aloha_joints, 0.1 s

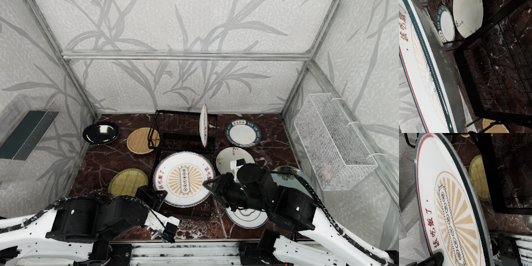R joints 56 45 59 -46 -3 88, 140 -80 307, 43 73 -53, -27 -45 -85, 28. L joints -83 54 63 -52 -34 63, 120 61 295, 62 -54 -57, -42 39 -82, 5. Camera -114 -41 887, 63 -2 -78, -1 -100 1
[-1.455, 0.947, 1.097, -0.909, -0.592, 1.097, 0.06, 0.980, 0.792, 1.029, -0.795, -0.054, 1.541, 0.30]

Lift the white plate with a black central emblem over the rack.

[-1.461, 0.943, 1.098, -0.916, -0.613, 1.092, 0.00, 0.827, 0.717, 1.094, -1.004, -0.177, 1.433, 0.30]
